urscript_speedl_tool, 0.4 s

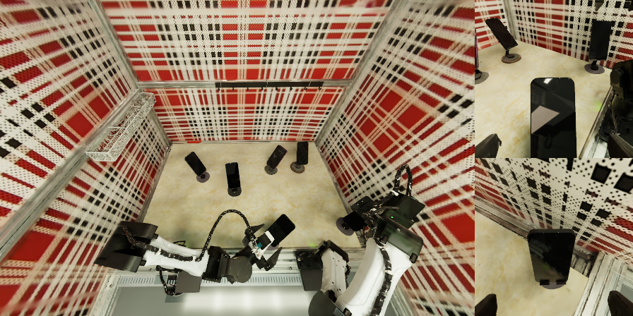R 519 558 176, 62 69 37, 50 1 -87, 93. L 120 612 111, 80 21 56, 57 1 -82, 92. Camera 799, 0 77 63, 100 0 0

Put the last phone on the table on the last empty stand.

halt
